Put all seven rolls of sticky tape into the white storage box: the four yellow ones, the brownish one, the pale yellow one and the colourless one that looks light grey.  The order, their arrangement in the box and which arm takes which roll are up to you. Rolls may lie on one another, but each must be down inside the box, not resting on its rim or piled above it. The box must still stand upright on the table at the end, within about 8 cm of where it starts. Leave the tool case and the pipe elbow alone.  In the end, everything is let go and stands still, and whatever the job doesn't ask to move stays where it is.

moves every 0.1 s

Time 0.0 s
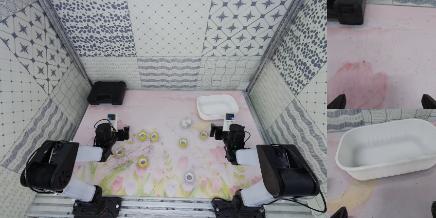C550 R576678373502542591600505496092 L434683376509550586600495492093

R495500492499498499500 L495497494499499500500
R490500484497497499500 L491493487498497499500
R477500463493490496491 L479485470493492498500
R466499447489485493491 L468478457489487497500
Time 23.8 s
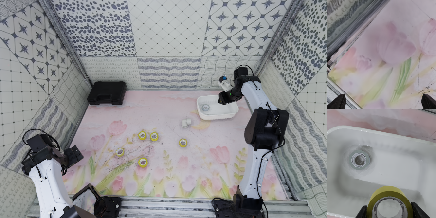C550 R585666407489590541595498531045 L389667318473591531575500566093

R498512500496499502490
R498512500496499502490
R498511499497499502490
R499508498
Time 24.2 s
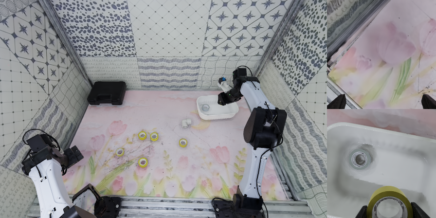C550 R584669407487591539595500532045 L389667318473591531575500566093

R500503499
R500502499
R500502499
R500502499
R500502499
R500502499
R500502499
R500502499
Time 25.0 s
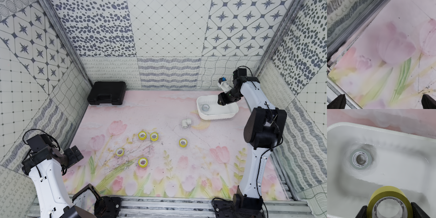C550 R584669407487591539595500532045 L389667318473591531575500566093

hold
hold
hold
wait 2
R501511506
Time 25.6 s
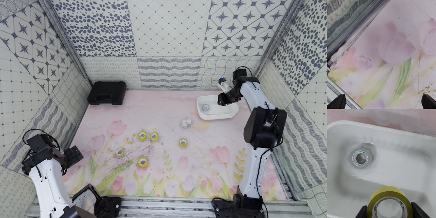C550 R584670407487591539595501532045 L389667318473591531575500566093

R501522511
R499545521
R496563528
R494560529
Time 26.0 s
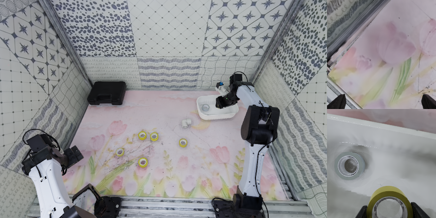C550 R585685411486592536595502532045 L389667318473591531575500566093

R494548526
R493521522504501499490
R493500521506501499490
R493500514504501499514
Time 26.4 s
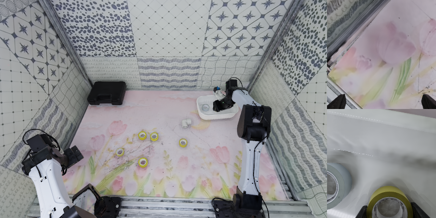C550 R584694415486592537595502532045 L389667318473591531575500566093

R495500509503501499512
R496490506502501499510
R497479504
R496454499
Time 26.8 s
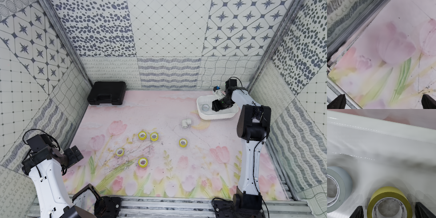C550 R584693416486592537595502531056 L389667318473591531575500566093

R495431495
R485420486502499499500
R475415476
R455431466502497499507
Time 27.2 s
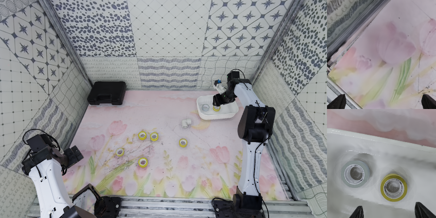C550 R580676413485592537594502533057 L389667318473591531575500566093

R440451460502496499507
R430475453500495498508
R428488455501496498500
R431487461504497498506
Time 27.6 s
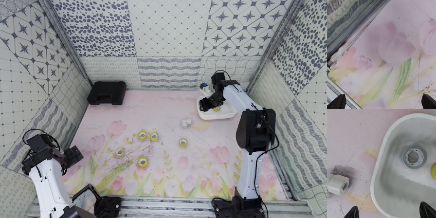C550 R556672397482593531591504542067 L389667318473591531575500566093

R434482466507498499500
R435477469508498500506
R434476469508498500505
R433479467508498500507
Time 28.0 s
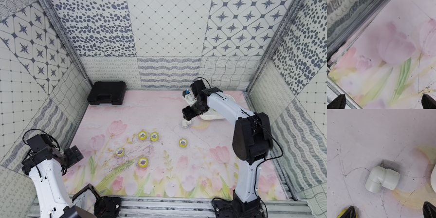C550 R532671384480593530587503550075 L389667318473591531575500566093

R433482465507498500505
R434483464506498501500
R435482465506499501500
R435482465506499501500
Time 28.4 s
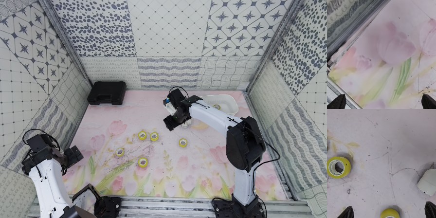C550 R505671369477593528581502559078 L389667318473591531575500566093

R434482465506500501500
R440493474506501501500
R448509483505502501500
R467537498503503499500
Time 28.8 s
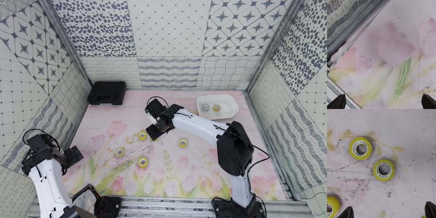C550 R488672360474592529578502563078 L389667318473591531575500566093

R478553511503502499500
R485554518505503500500
R488549518505502501500
R489531517506502502500
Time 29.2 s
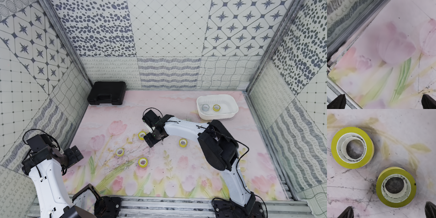C550 R484692361477594527578501563078 L389667318473591531575500566093

R490516516507502503500
R493503514506502503500
R496498511505502502500
R498498509504502500500
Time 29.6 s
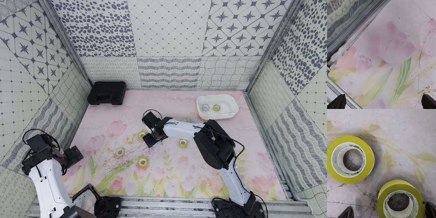C550 R482694363474592529578502563078 L389667318473591531575500566093

R500500507503502500500
R500500507503502499500
R500499506503502499500
R501499504
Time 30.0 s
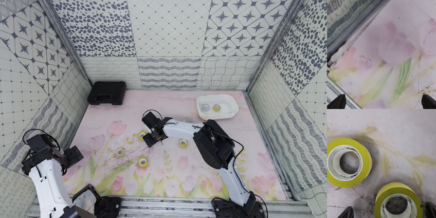C550 R482695364475592531578500562078 L389667318473591531575500566093

R500497503
R499497502
R498497501
R498497501
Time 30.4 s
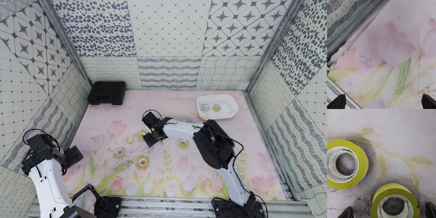C550 R483695364476592532579499561078 L389667318473591531575500566093

R498497501
R498497501
R498498500
hold
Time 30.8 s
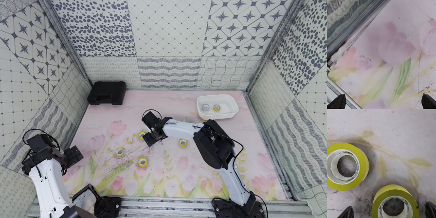C550 R482695365476591533579499561078 L389667318473591531575500566093

hold
hold
R500500500500500500460
R500500500500500500460
R500500500500500500469
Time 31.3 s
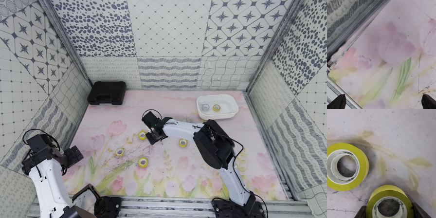C550 R482695365476591533579499561047 L389667318473591531575500566093

R500500500500500500482
R500500500500500500482
R500500500500499500482
R501489499
R502478497
R516456494500504501490
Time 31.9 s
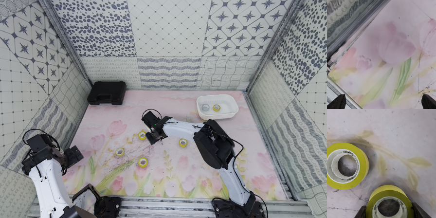C550 R483694364477592532579499561047 L389667318473591531575500566093

R531435491500508501490
R552427500501516502490
R571432511502522501490
R586459522500528499490
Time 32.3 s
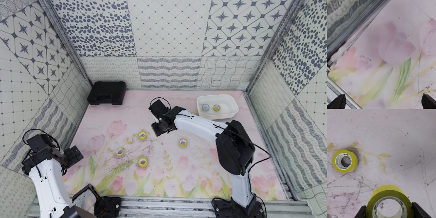C550 R495672367477590538588502548047 L389667318473591531575500566093

R592482527497531496490
R590496529496533496490
R585498530496534497490
R582496532498535499490
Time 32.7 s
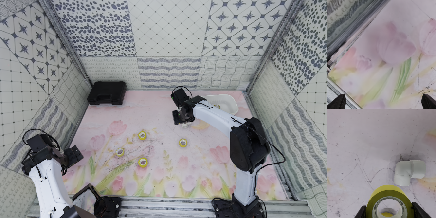C550 R528671380496592540600500509047 L389667318473591531575500566093

R581494535499536499490
R579492539501536499490
R577496541500536499490
R577504538498535498490
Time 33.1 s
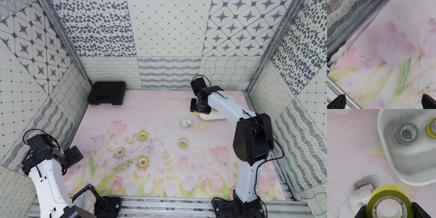C550 R550667393509591541597502475047 L389667318473591531575500566093

R578507536497534498490
R577507534497531498490
R576505533497528499490
R566505527497522499490
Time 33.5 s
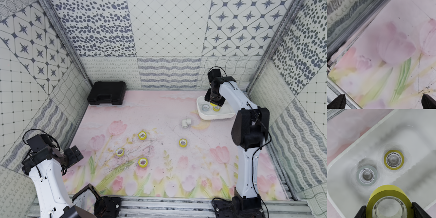C550 R575669408522590537583503445047 L389667318473591531575500566093

R556506520496517498490
R538508508495511498490
R525507502495507498490
R511506495494503499490
